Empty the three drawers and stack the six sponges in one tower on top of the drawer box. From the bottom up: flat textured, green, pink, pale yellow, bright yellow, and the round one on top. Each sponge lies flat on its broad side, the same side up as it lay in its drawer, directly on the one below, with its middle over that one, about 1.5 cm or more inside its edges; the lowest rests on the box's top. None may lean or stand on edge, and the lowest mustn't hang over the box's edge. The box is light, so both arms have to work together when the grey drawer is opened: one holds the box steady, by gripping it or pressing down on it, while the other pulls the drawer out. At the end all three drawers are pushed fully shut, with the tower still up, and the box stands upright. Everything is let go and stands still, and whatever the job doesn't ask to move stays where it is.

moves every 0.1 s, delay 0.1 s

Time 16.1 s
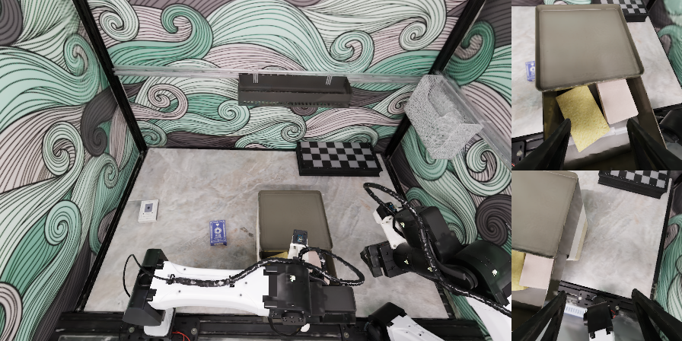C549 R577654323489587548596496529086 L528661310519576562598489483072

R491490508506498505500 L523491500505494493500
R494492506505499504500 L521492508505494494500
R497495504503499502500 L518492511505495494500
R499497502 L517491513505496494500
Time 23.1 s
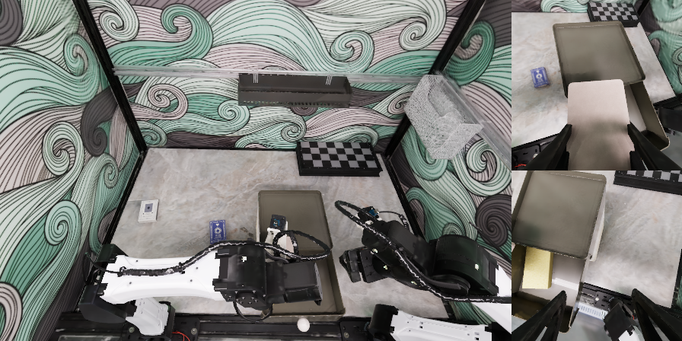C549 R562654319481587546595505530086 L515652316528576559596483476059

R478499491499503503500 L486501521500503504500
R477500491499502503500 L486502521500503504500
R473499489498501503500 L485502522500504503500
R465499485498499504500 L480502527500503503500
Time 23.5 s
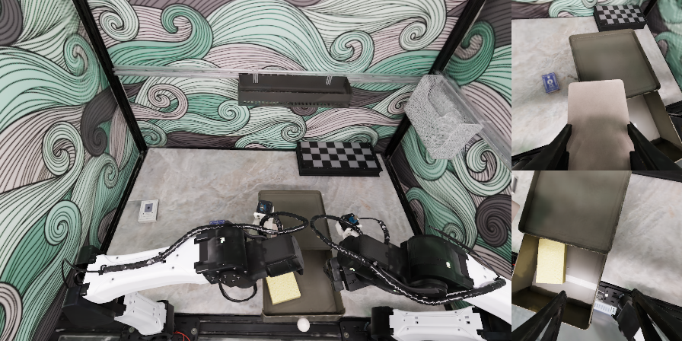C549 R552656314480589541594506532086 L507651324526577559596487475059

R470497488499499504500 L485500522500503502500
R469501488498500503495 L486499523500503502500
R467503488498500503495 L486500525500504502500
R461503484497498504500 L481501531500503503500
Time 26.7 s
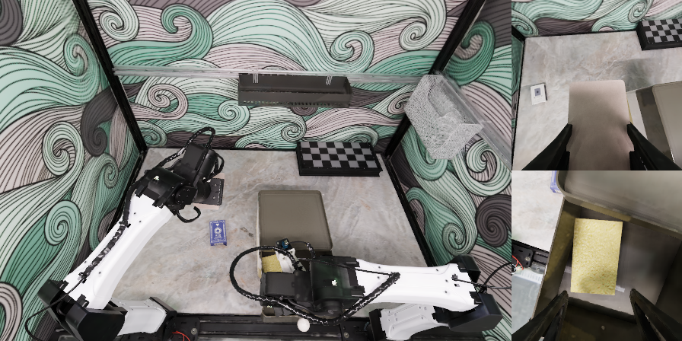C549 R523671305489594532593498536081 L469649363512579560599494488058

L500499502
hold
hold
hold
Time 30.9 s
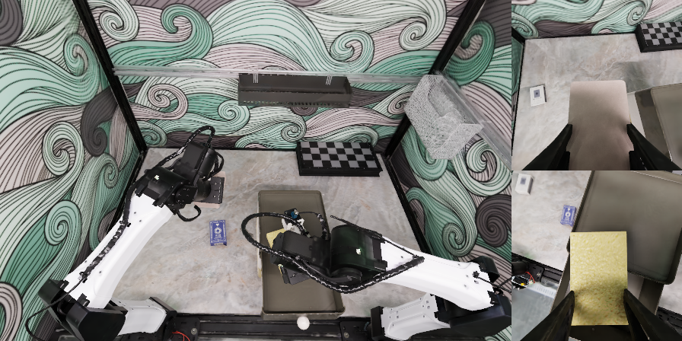C549 R525657320482589542593502536062 L469648363512579560599494488058

R499490528500499501500
R500491536500503501500
R500490530500503502500
R498493526500502503500
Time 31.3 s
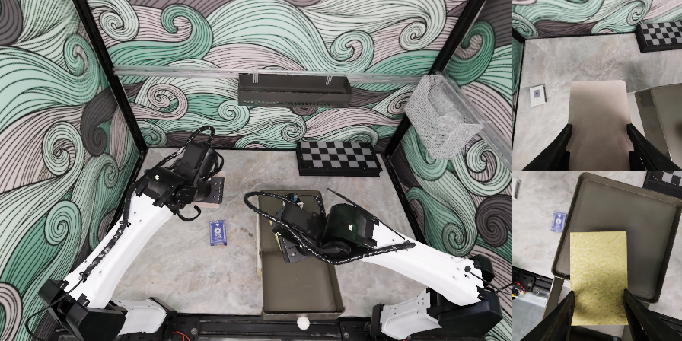C549 R527658331488590542595498532062 L469648363512579560599494488058

R497494523500501504500
R497495525501501505500
R495493518501500505500
R494495512501499505500
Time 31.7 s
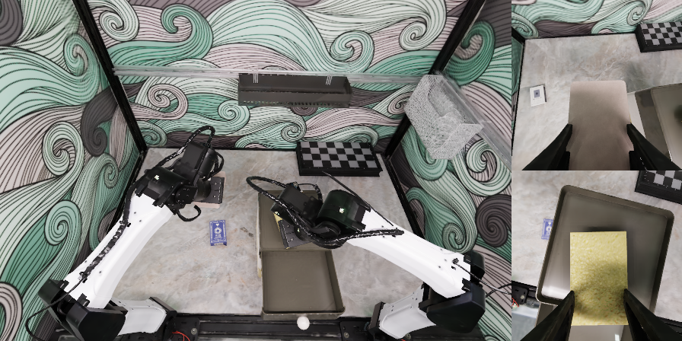C549 R528659339492590542596496528062 L469648363512579560599494488058

R495498508501499504500
R497500507500499504500
R498502506500500503500
R498501505500500503500
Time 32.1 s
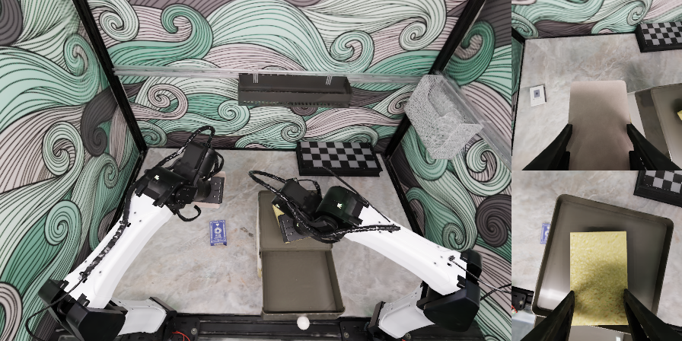C549 R528661343492590543596496527062 L469648363512579560599494488058

R497500504500499504500
R498501504500499503500
R498501504499500503500
R497498502500499504500
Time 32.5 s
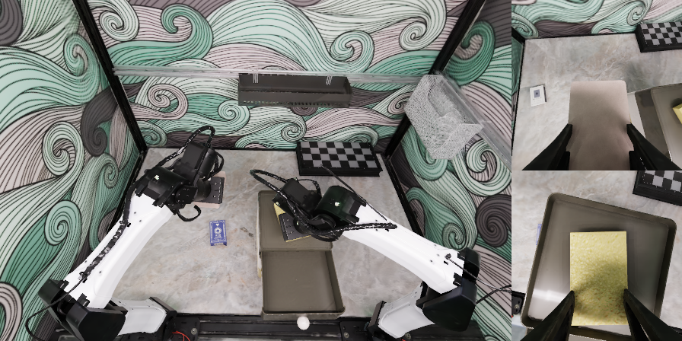C549 R529663345492590543596496526062 L469648363512579560599494488058

R496497501500499504500
R496496499500499504500
R496494498500499504500
R497494498500499504500
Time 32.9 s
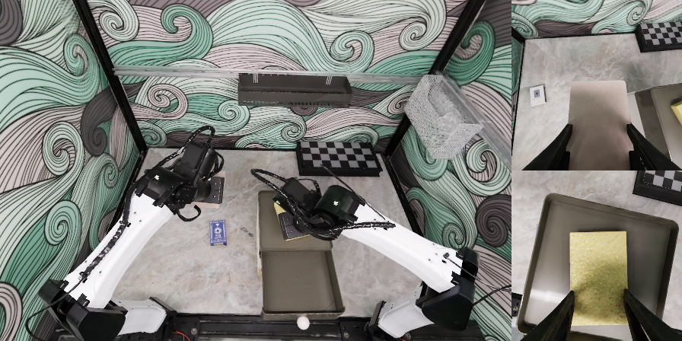C549 R529664346492590543596496526062 L469648363512579560599494488058

R497494497500499504500
R497494498500499503500
R498494498
R499494498
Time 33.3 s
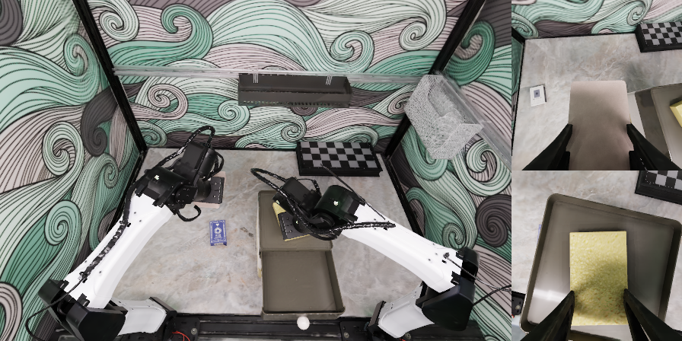C549 R528664346491590542596497527062 L469648363512579560599494488058

R500494499
R500494499
R500495499
R500496500
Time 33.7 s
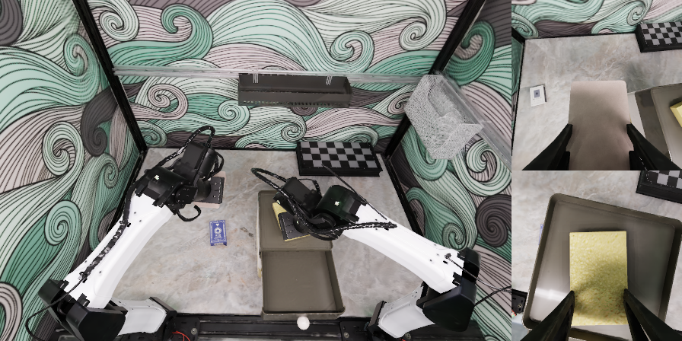C549 R528663346490590542596498527062 L469648363512579560599494488058

R500497500
R500498500
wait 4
R503505499501502500500
R506511497503503501500
R506512497503503500500
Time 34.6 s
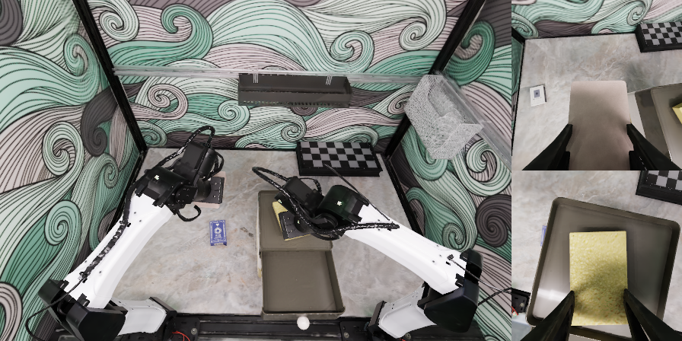C549 R529663346489590543596499527062 L469648363512579560599494488058

R504510499502503500500
R499506503
R499506503
R500507502501502499531
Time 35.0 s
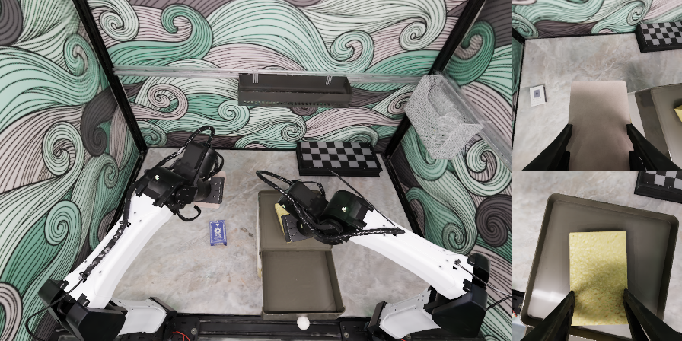C549 R530663345488589544597500526062 L469648363512579560599494488058

R501507502501502498531
R501507501500501498518
R500505501
R500504501
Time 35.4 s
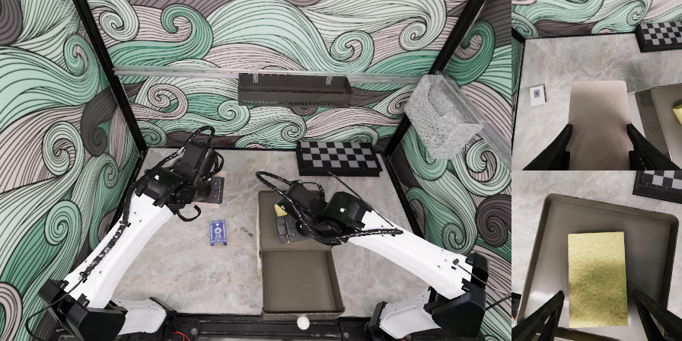C549 R530664345489589545597499525092 L469648363512579560599494488058

R500503500
R508498489499502498500
R515493478498505496500
R518487466498505498500
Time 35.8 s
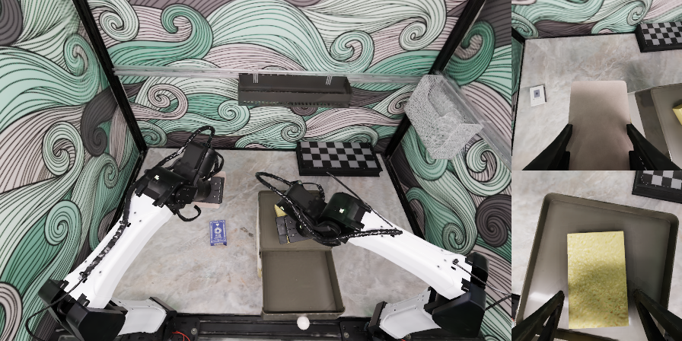C549 R530665344490589545597499524092 L469648363512579560599494488058

R520480460500506500500
R517480471501505502500
R513482470503504505500
R508485468503502508500
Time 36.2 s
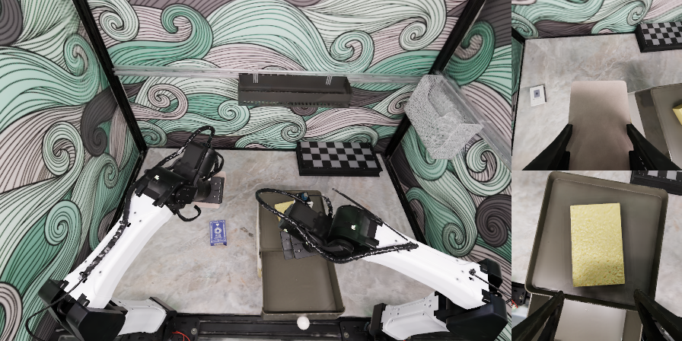C549 R532662334491589545597498523092 L469648363512579560599494488058

R505486464504501509500
R504489460504499512490
R504492461505499513490
R503494463505499513494
